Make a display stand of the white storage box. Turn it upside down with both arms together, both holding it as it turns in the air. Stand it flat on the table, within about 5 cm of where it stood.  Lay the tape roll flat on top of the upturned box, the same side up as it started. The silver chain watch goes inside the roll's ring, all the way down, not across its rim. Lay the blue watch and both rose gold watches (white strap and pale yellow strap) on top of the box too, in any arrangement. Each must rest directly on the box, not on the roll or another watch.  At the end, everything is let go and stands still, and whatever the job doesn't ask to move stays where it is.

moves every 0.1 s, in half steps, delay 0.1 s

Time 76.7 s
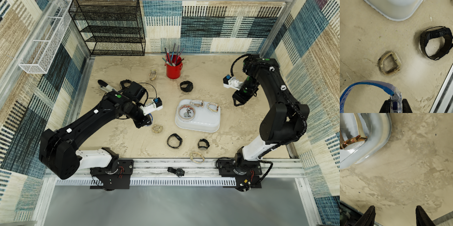C562 R583688366496600498571504570046 L476691344541591507545486412013

R572490482506524501500 L572458518500476500490
R559488488507518500500 L556462520503480498490
R554488489507516500500 L557462525503478498490
R554488489507518500500 L563462522503478498490
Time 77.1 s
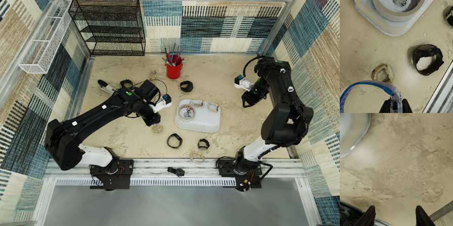C562 R594689364496600498580505559046 L486688344539592508551486415013

R569488488507524500500 L579456525505478496490
R553488490507518500500 L559464518505480496490
R524488495506506501500 L557470519505478496490
R503488500506498501500 L565474523504478499490
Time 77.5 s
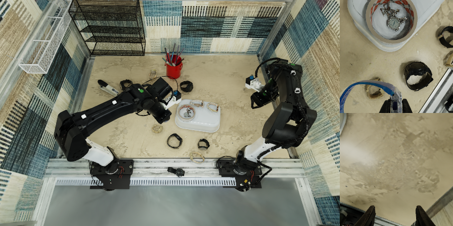C562 R603689362496600500588504548046 L497684346539591511557485419013

R496488501506494501500 L584474527504478499490
R496488501506496501500 L563478520503482498490
R496488501506496501500 L557482519503480498490
R496488501506496501500 L564482521505480496490
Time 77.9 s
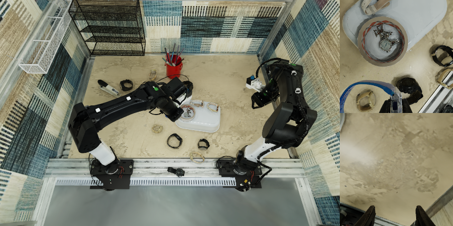C562 R603689362496600500587504548046 L509683347537592513562486423013

R496488501506496501500 L584482527506478498490
R497488502 L562486518506484498490
R498492501 L557488519504482499490
R498496501 L561484521504480499490
